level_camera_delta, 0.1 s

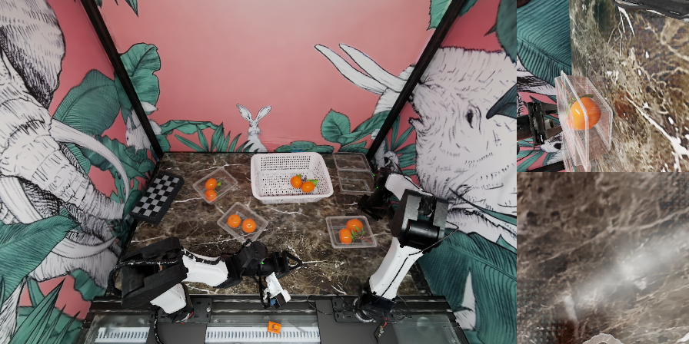R 461 836 455, -7 99 -7, 74 0 -67, 40. L 127 779 233, 92 39 10, -39 92 -6, 79. Camera 882, 1 77 64, 100 -1 0

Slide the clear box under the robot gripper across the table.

R474496484497501505501 L502483502501499499501
